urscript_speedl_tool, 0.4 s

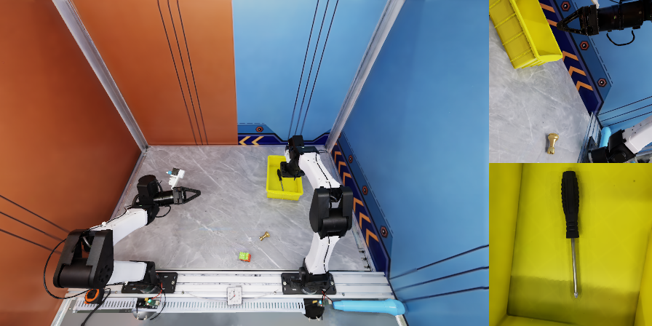R 197 743 558, -8 94 32, 100 7 6, 35. L -200 687 423, 96 13 27, 24 -87 -44, 44. Camera 881, -1 76 65, 100 1 0

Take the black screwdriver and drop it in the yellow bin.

speedl(in_tool([-0.001, 0.000, -0.002, 0.00, -0.01, 0.00]), a=5) # right
rq_move(161) # right
speedl(in_tool([0.000, 0.000, 0.000, 0.00, 0.00, 0.00]), a=5) # left
rq_move(135) # left
